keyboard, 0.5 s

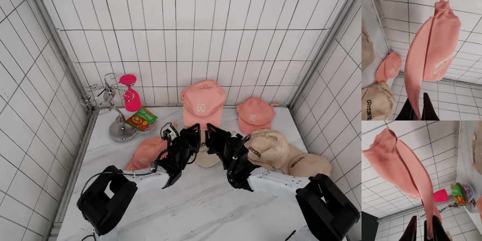R 108 670 515, -38 9 92, -26 95 -20, 20. L 65 674 523, 42 6 90, -11 -99 12, 10. Camera 903, 0 77 64, 100 0 0

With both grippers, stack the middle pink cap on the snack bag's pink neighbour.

R> a1 f1 s1 x20 L> a1 f1 s1 x10
